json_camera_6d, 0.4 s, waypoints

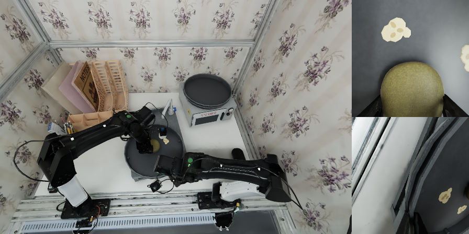R -20 244 720, -26 31 92, -53 -84 13, 5. L -131 141 803, 24 55 80, 24 76 -60, 68. Camera 844, 2 -62 -78
{"right": {"position": [-0.020, 0.244, 0.720], "rotation": [-0.806, 0.456, -0.378, -0.534, -0.836, 0.129], "gripper": 0.005}, "left": {"position": [-0.131, 0.141, 0.803], "rotation": [0.939, -0.341, -0.051, 0.245, 0.763, -0.599], "gripper": 0.068}}

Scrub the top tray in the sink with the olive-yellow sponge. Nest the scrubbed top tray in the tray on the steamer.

{"right": {"position": [-0.020, 0.244, 0.720], "rotation": [-0.805, 0.457, -0.377, -0.534, -0.836, 0.128], "gripper": 0.000}, "left": {"position": [-0.130, 0.143, 0.800], "rotation": [0.940, -0.338, -0.051, 0.239, 0.756, -0.609], "gripper": 0.027}}
